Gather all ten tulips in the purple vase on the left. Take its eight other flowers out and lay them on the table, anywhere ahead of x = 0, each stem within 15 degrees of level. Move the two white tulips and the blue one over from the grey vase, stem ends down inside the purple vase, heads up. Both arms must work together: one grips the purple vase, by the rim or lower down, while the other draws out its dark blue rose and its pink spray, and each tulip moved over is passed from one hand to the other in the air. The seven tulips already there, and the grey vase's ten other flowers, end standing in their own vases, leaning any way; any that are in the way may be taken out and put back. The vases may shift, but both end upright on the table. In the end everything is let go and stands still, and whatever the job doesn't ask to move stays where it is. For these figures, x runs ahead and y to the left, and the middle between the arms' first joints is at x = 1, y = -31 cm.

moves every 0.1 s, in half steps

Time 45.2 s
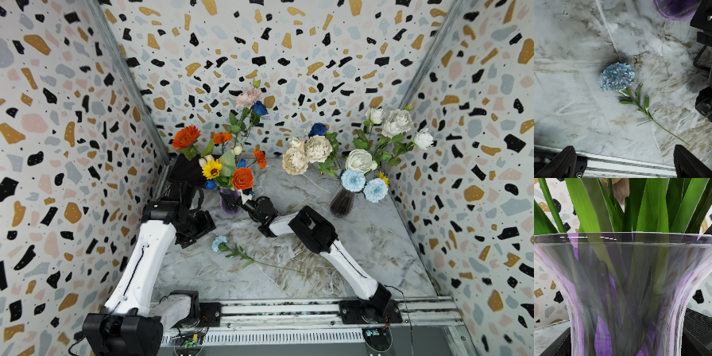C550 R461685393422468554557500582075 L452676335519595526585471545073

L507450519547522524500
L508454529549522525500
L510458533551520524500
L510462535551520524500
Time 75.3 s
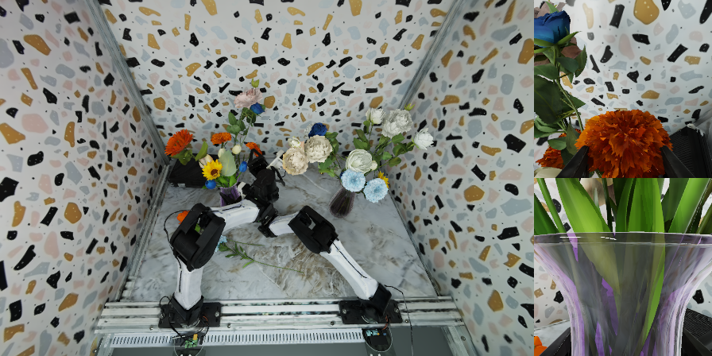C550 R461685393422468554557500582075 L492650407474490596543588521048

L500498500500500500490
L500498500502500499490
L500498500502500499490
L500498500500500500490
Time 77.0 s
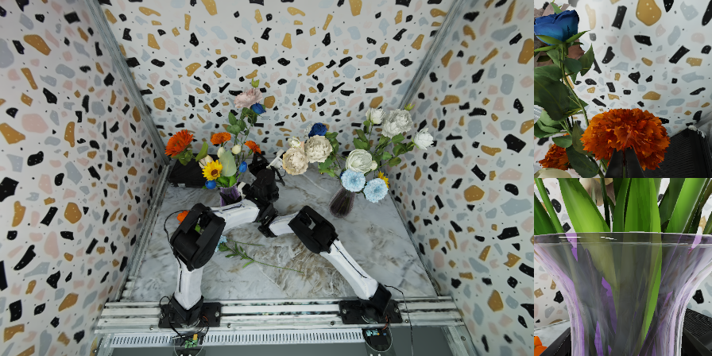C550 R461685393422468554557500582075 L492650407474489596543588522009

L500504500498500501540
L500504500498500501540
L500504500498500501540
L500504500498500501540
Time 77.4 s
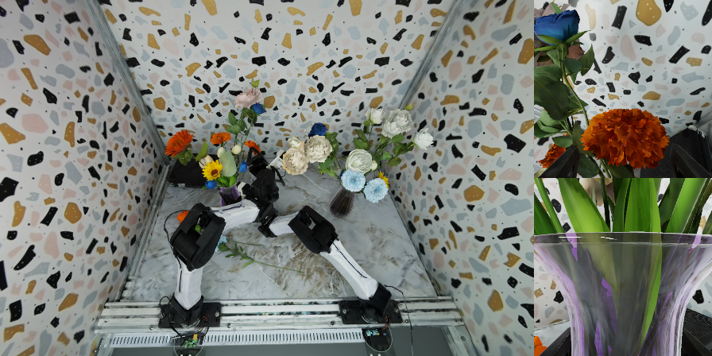C550 R461685393422468554557500582075 L492650407474489596543588522075

L500504500498500501526
L500504500498500501510
hold
hold
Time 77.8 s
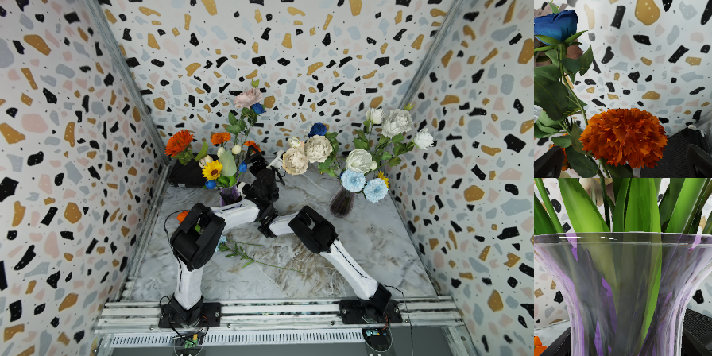C550 R461685393422468554557500582075 L492650407474490596543588521093

hold
hold
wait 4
L494500506501490497500
L488500513501480496500
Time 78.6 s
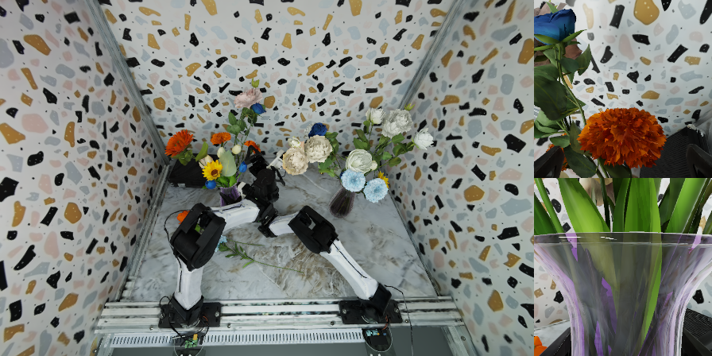C550 R461685393422468554557500582075 L492650408473490596543588521093

L480498526500476494500
L474494533500476494500
L469492532501478496500
L473494525499482496500
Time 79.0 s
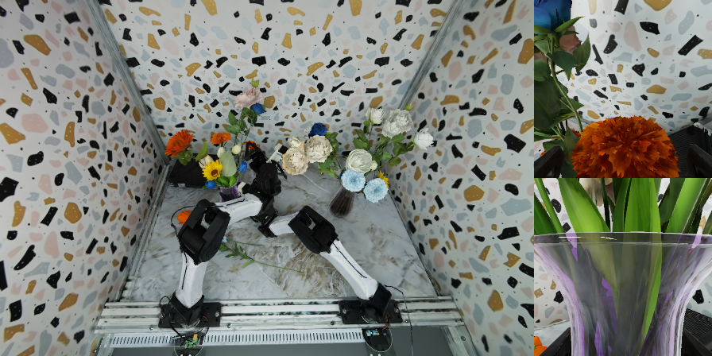C550 R461685393422468554557500582075 L489650413463490592542587526093

L481500519499488498500
L489500517498492501500
L490500519
L490498519
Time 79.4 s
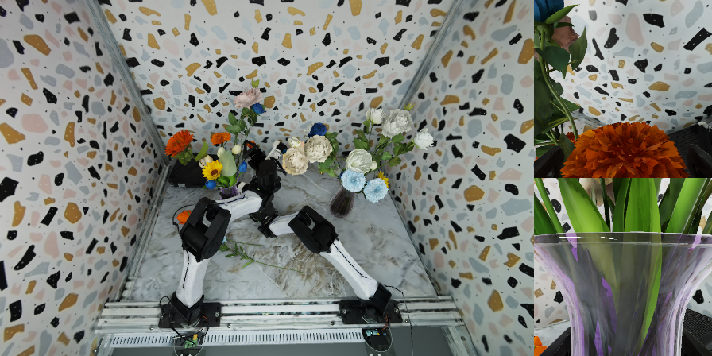C550 R461685393422468554557500582075 L487650416460491591542587527093

L490496519
L492496520
L497496514
L501498510
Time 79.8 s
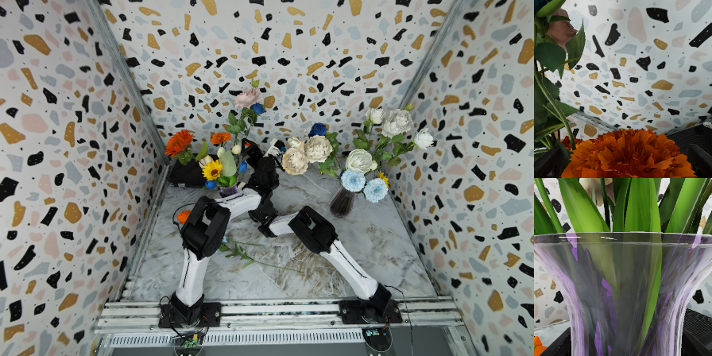C550 R461685393422468554557500582075 L486650418458491590541587528093

L504498505
L504498505
L504498505
L504496505
L504498505
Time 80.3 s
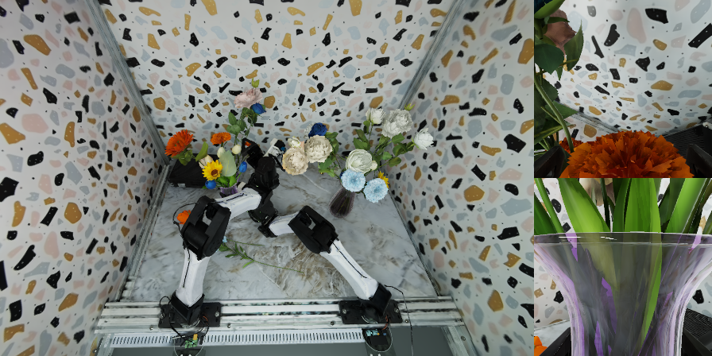C550 R461685393422468554557500582075 L486649418458491590541587528093

L503498503
hold
hold
L500500500500500500495
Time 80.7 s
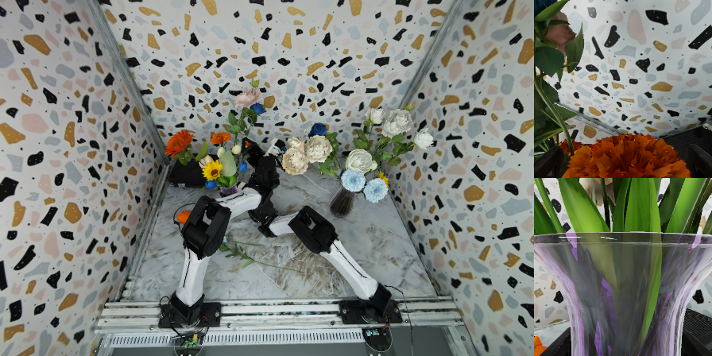C550 R461685393422468554557500582075 L486649418458491591541587528092

L500500500500500500495
L500502500500500500490
L501504502498502501490
L501506502498502501490
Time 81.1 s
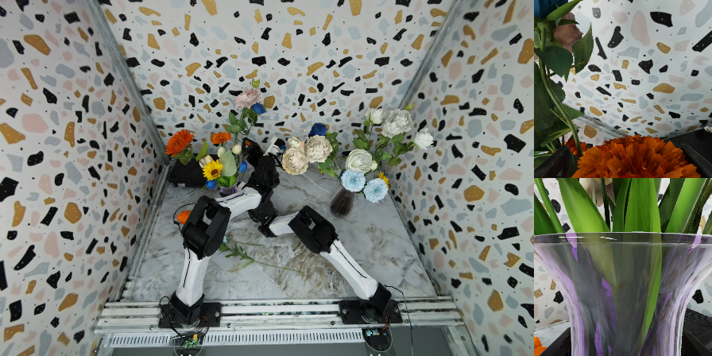C550 R461685393422468554557500582075 L486648418458490590542586529080

L501510502496502501490
L501510502496502501490
L504512501495502504490
L506514500495502504490
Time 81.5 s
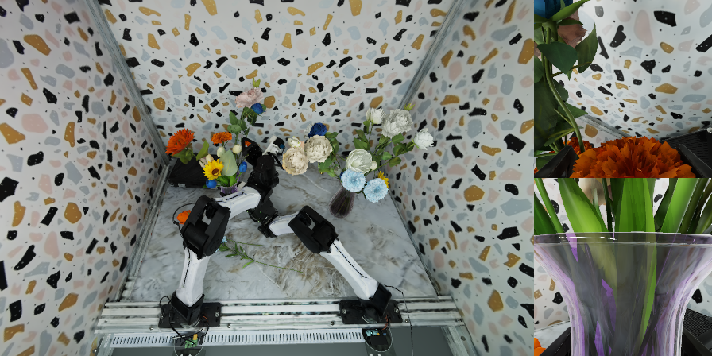C550 R461685394423467555558501582075 L485647419458489590543585530074

L506514500495502504490
L506516500494502502490
L504516501494502502490
L504516501494502502495
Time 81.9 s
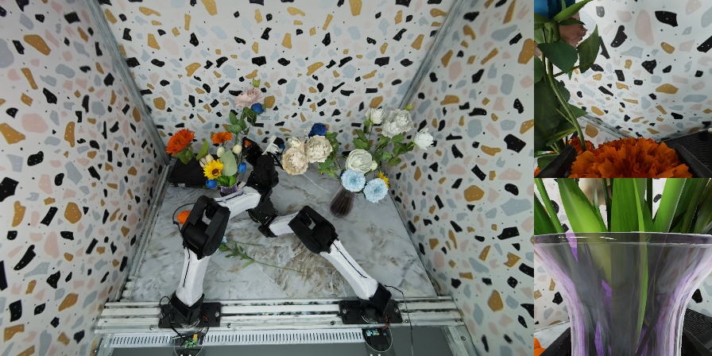C550 R461685394423467555558501582075 L485647419458489590543585530072

L503514501494502502495
L503514501496502501495
L503514501496500501505
L503514501
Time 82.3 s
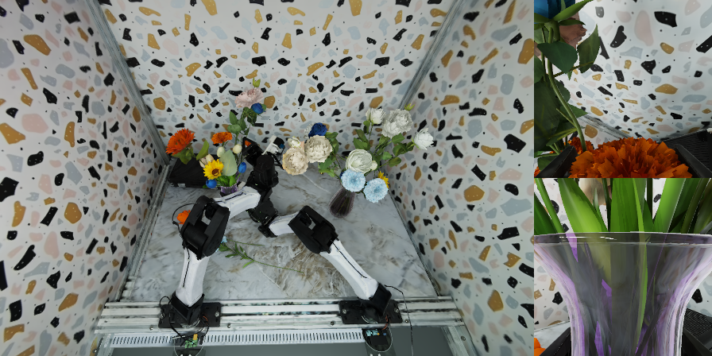C550 R461685394423467555558501582075 L485647419458489590543585530071

L503514501
L503514501
L503514501
L503514501
L503512501
L503512501
L506492494495512498500
L510470486495522491500
L520442480492536490500
L531418480490544491500
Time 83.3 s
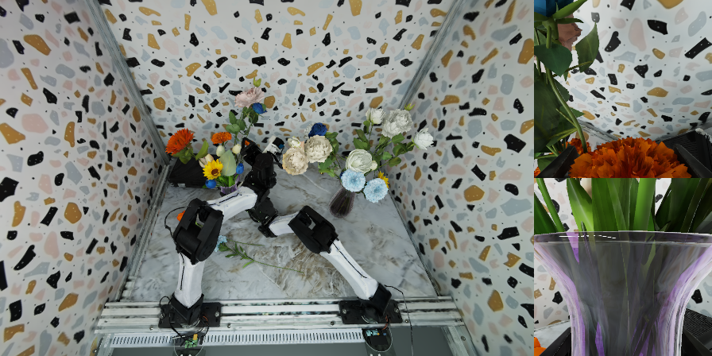C550 R461685394423467555558500582075 L486646417466496594550584522070

L550398484489552493500
L564380488492560496500
L572364489497564497505
R492500490 L559368487507552495500
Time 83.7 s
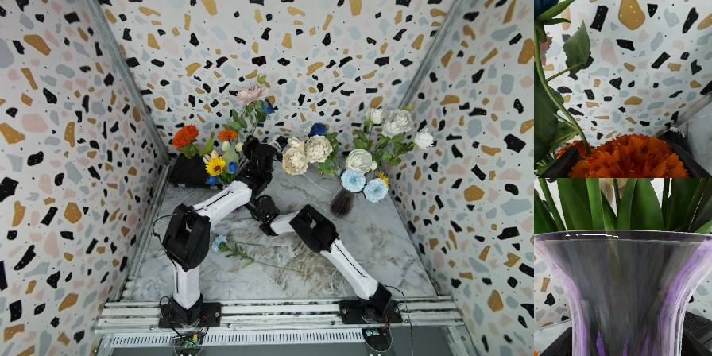C550 R464684397425467557561501580075 L492644416485513598553585497067

R485500482501494497500 L561354480514554491505
R480502475503492497500 L550356480520544491500
R478502474502490495500 L546358481526538491500
R475504473502488495500 L542358481531532491500
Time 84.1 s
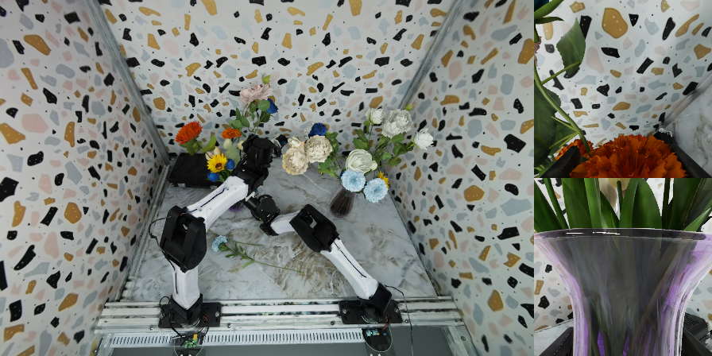C550 R465684398427467559562502578075 L493644416494521598553583486066

R475504471502488495500 L540358481535528490500
R475504473502488495500 L539358484535526490500
R477504472502488495500 L539358484536526489500
R478504474502488495500 L537360485536526489500
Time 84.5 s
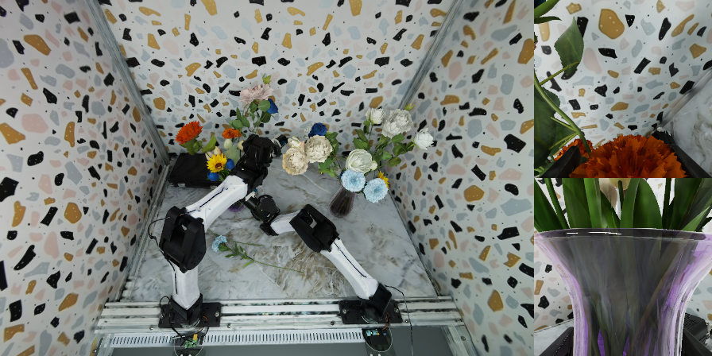C550 R465684398427466559563502578075 L494644415495523597552584483066

R478504474502488495500 L550346480533540486500
R475504473502488495500 L547350483534536483505
R475504471502488495500 L543352484538532482500
R471504468502486495500 L538356488542526481500
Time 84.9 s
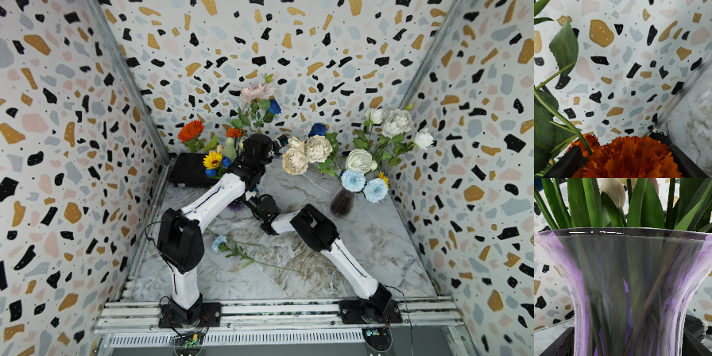C550 R466684399427466560563502577075 L495642414503528596548584474064

R471504468502486495500 L537358491543522478505
R471504468501486496500 L534360494544518476500
R471504468501486496500 L548344487539532473500
R469504467501486496500 L547348488539530473505
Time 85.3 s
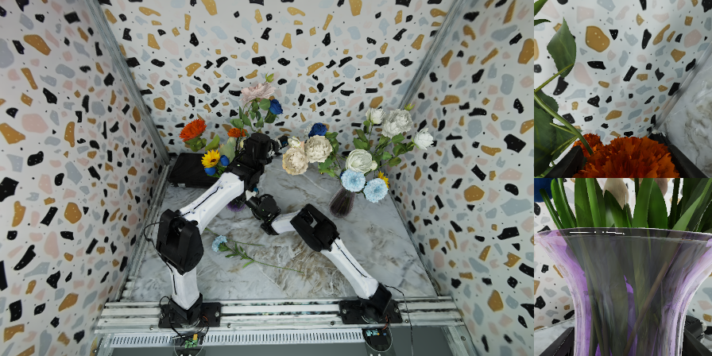C550 R467684399428466560564501577075 L496641413507530595545584470061

R468504465501484496500 L543348491540526471500
R466504463501484496500 L538354493544520467505
R466504463501484496500 L535356496545516467500
R466504463501484496500 L535354496547514466500
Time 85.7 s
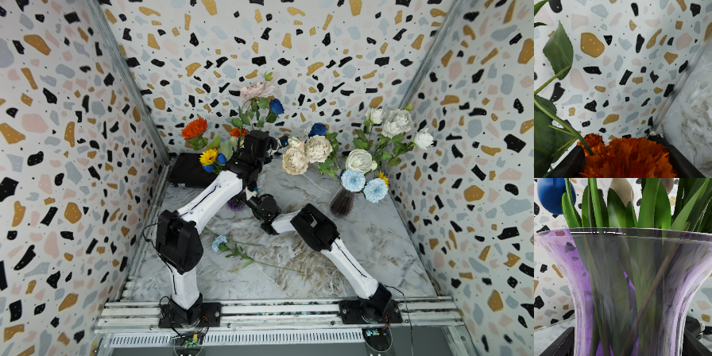C550 R467684399428466560564501577075 L497641412511532594543584466060

R466504463501484496500 L535354496547514466500
R466504463501484496500 L535356496547514466500
R466504463501484496500 L535354496547514466500
R466504463501484496500 L533356497547514466500
R466504463501484496500 L533354497547512466500
R466504463501484496500 L533356497547512466500
R466504463501484496500 L533356497547512466500
R466504463501484496500 L533356497547512466500
R466504463501484496500 L500500500500500500500
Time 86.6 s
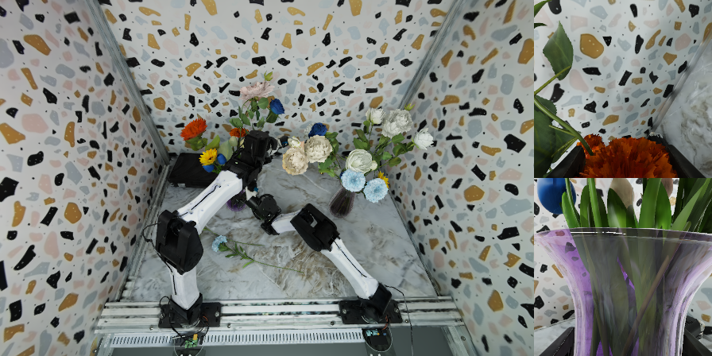C550 R467684399428466560564501577075 L497641412511533594543584466060

R466504463501484496500
R466504463501484496500 L502496499
R466504465499484496500 L504496505
R469504467499484498500 L507496508505500496500
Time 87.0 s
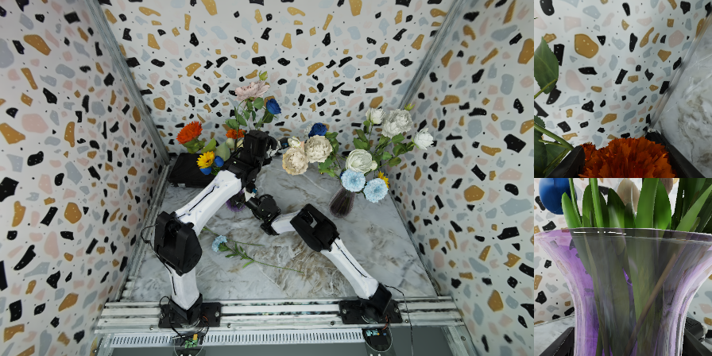C550 R465684397425467557562495579075 L497642410513537592538584461059

R475502473494486502500 L505492513508496493500
R488500491489494506500 L498486518510490488500
R496500499491496505500 L499482520514490485500
R496500499491498505500 L499480520514490485500
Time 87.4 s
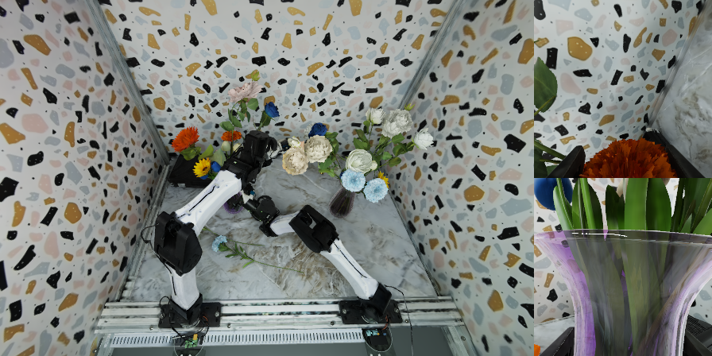C550 R463685395423467554559495581075 L497642410514538591536584460059

R496500499491498505500 L499482520514490485500
R496500501491498505500 L500482517512492487500
R496500501491498505500 L502486516510494488500
R496500501489498506500 L505490513507496491500
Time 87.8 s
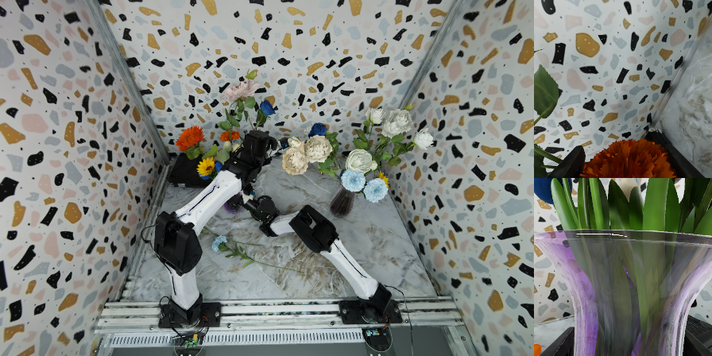C550 R463685394423467554558495581075 L496641411511535593540584464059

R496500501489498506500 L507492512507498491500
R499500503489498506500 L507494508506502494500
R499500503489500506500 L508494506504502494500
R498500501491500505500 L510496503502504495500
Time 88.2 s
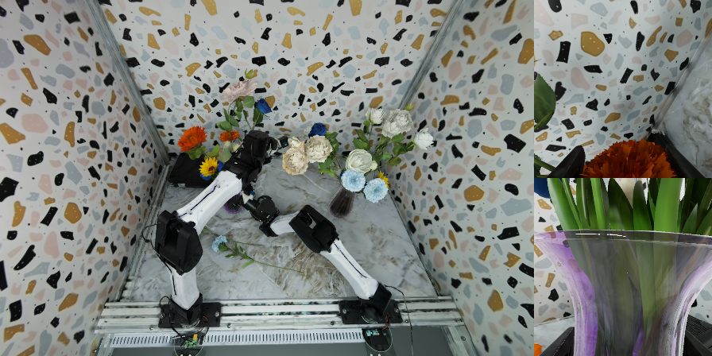C550 R463685394422467554558495581075 L496641412510533594542584466059

R499500503491500505500 L509496501
R496500501491500505500 L508496499
R496500501491500505500 L508496499
R498500501491500505500 L508496499501504496534
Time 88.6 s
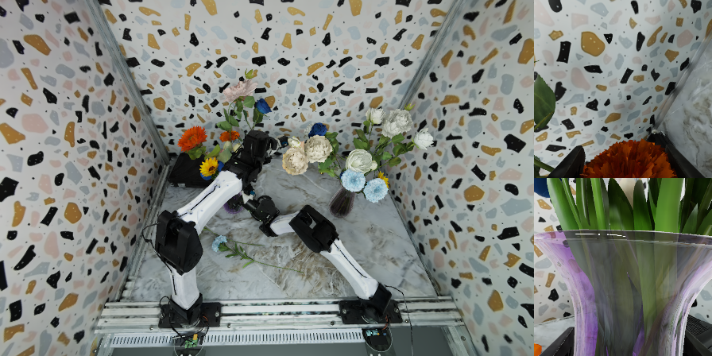C550 R462685394422467553558495581075 L497640412512531594544583467066

R499500503491500505500 L508496499501504496534
R500500506489500506500 L490508497495498510519
R514500522489508506500 L460536500488488526500
R527500539489514506500 L449544501486484531500
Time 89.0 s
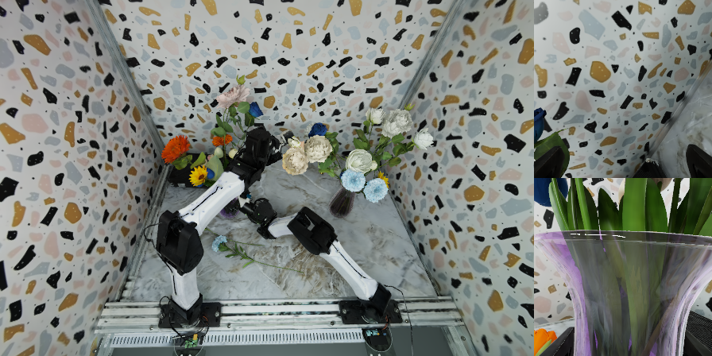C550 R458685389419467548552495585075 L504635412522523595551580469092

R531500544489514506500 L453544500485486529500
R528498541491514505500 L461544497484488527500
R524498536492514503500 L472542493483492523500
R522500532492512503500 L484536491485496518500
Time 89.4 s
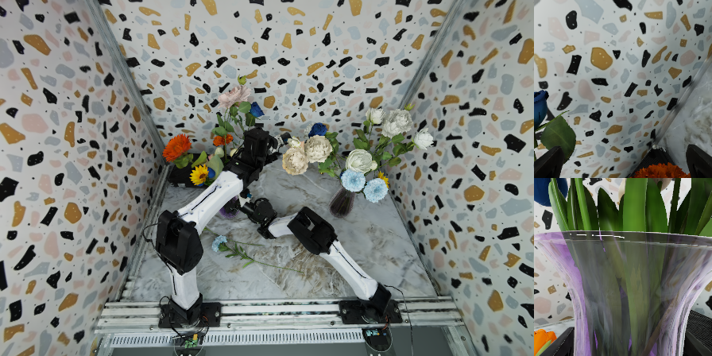C550 R458685389419467548552496585075 L500637413515527595546583469092

R520500531492512503500 L491526493488498513500
R519500529492512503500 L495516493492500507500
R519500529494512502500 L499508496
R518500527494510502500 L501504497
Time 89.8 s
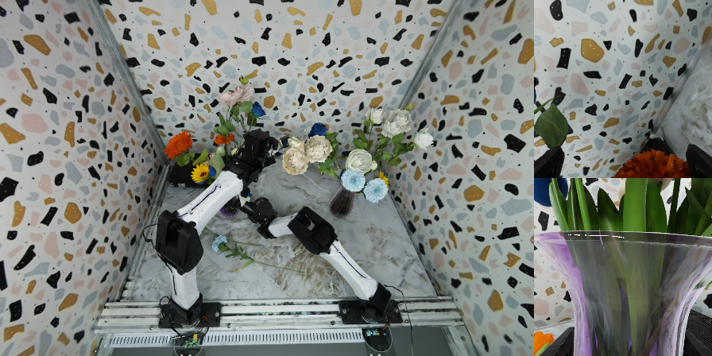C550 R459684390420467550554498584075 L498640412513532594542584466092

R516500522496508501500
R512502515498506501500 L502498499
R505502507 L504496501
L504496501
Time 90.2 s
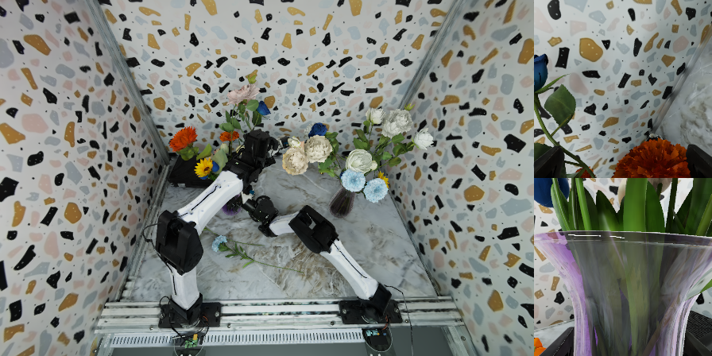C550 R461684394422467554557500582075 L498641412513533594542584465092

R495502493 L503496501
R495502493 L503496501
R495502493 L503496501
R495502493
R496502495 L502496499
R495502493
R496502495
R496502495
